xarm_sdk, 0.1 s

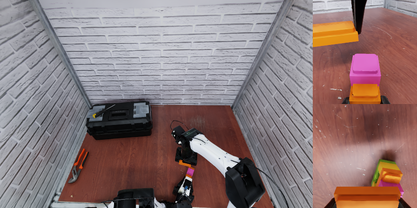R 269 -138 96, -4 -2 -100, -23 -97 3, 62. L 197 -150 32, 89 -40 -20, -41 -91 -2, 30. Camera -53 -12 891, 69 4 -72, 3 -100 -3
right.set_servo_cartesian([268.9, -137.8, 95.5, 178.3, 1.8, -13.1])
right.set_gripper_position(590)
left.set_servo_cartesian([196.9, -149.7, 31.8, -175.5, -78.7, -28.7])
left.set_gripper_position(288)

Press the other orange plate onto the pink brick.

right.set_servo_cartesian([243.2, -151.6, 106.3, 179.3, 0.5, -22.1])
right.set_gripper_position(203)
left.set_servo_cartesian([196.9, -149.5, 31.8, -175.5, -78.6, -28.7])
left.set_gripper_position(0)
